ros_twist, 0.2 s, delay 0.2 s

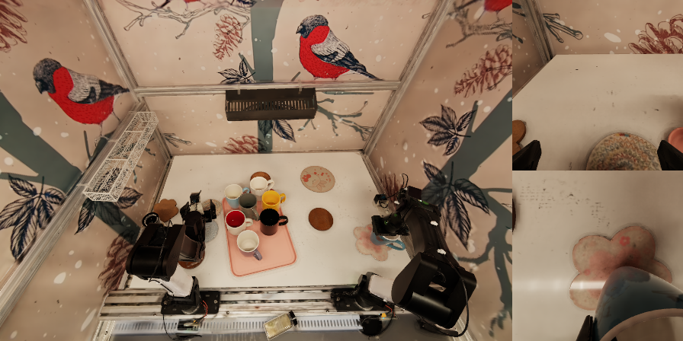R 210 -395 107, 20 3 -98, -3 -100 -4, 7. L 360 315 92, 95 15 -26, 14 -99 -7, 93. Camera -124 59 873, 65 0 -76, -2 -100 -2

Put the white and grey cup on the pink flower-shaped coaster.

right_twist: {linear: {x: 0.008, y: 0.021, z: -0.021}, angular: {x: 0.00, y: 0.00, z: 0.00}}
right_gripper: {position: 0.000}
left_twist: {linear: {x: 0.000, y: 0.000, z: 0.000}, angular: {x: 0.00, y: 0.00, z: 0.00}}
left_gripper: {position: 0.093}
